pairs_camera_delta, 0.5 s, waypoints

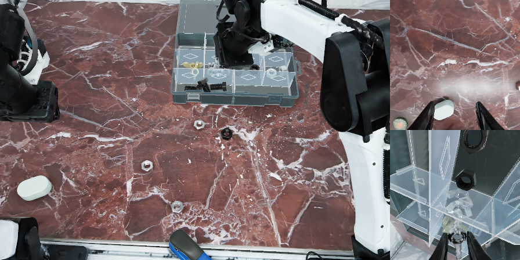R 63 -167 855, -28 22 93, 19 97 -17, 21. L -291 -30 684, 2 27 96, 100 4 -3, 49. Camera 708, 0 -53 -85

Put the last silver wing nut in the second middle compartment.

R: position x=-5 y=-2 z=+20 rotation rx=+2.4 ry=-1.4 rz=+2.8 grip=-11 | L: position x=+0 y=+0 z=+0 rotation rx=-0.1 ry=+0.0 rz=+0.0 grip=+1
